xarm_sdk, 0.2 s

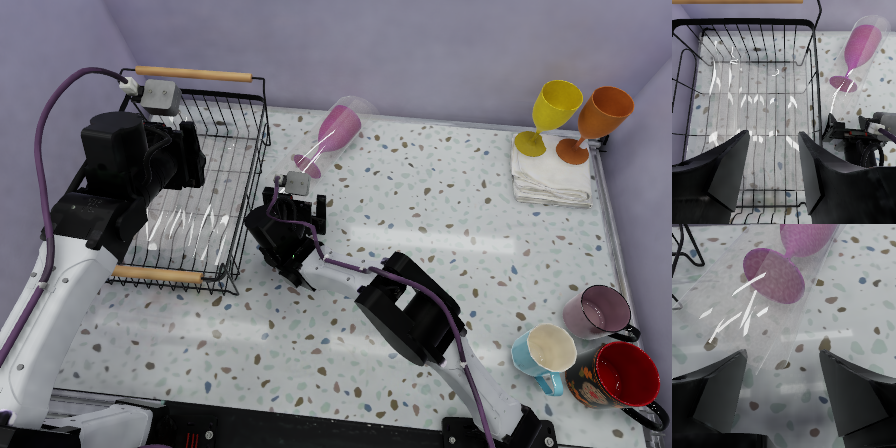R 468 64 39, 95 -17 -28, -17 -98 2, 76. L 419 244 276, 87 -7 -49, -9 -100 -1, 49. Camera 5 -14 867, 44 1 -90, 1 -100 0
right.set_servo_cartesian([468.4, 64.1, 38.5, 175.0, -74.0, -5.2])
right.set_gripper_position(754)
left.set_servo_cartesian([419.2, 243.8, 275.9, -179.0, -60.9, -5.8])
left.set_gripper_position(486)

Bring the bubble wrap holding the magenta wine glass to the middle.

right.set_servo_cartesian([470.5, 67.9, 39.5, 176.6, -73.9, -5.3])
left.set_servo_cartesian([419.0, 243.7, 275.6, -179.1, -60.9, -5.6])
left.set_gripper_position(489)
